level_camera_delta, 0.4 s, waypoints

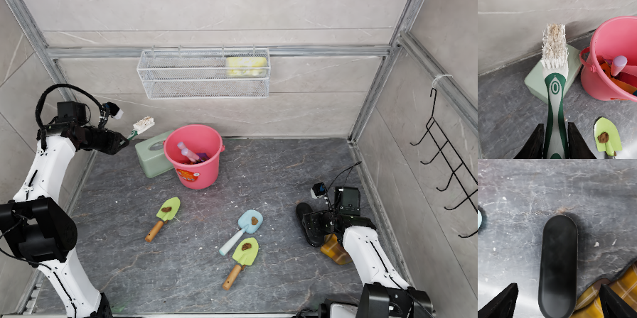R 246 796 424, -15 83 54, 97 0 26, 77. L -388 643 629, 33 72 62, 90 -5 -43, 23. Camera 888, 0 76 65, 100 1 0

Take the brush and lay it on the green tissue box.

R500500499500500500501 L515580580515538494477
